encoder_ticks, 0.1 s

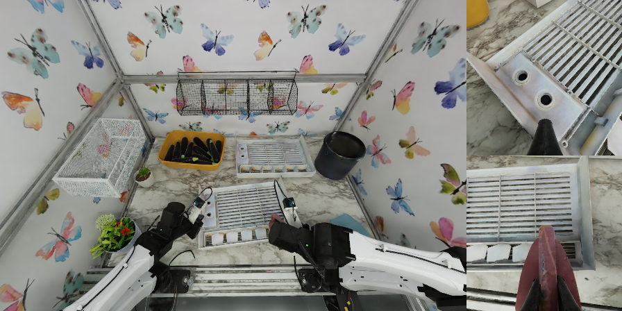R joints 72 60 52 -65 29 62, 140 -136 160, 54 9 -84, 11 -99 -3, 17. L joints -24 45 16 -15 11 11, 213 175 71, 56 -46 -69, -63 -77 0, 0. Camera -53 42 802, 63 0 -77, -1 -100 0
2868,2736,2638,1304,2383,2753,17,1778,2564,2231,1875,2173,2168,0

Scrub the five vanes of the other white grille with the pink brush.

2908,2746,2666,1267,2374,2771,0,1778,2567,2231,1857,2168,2168,0
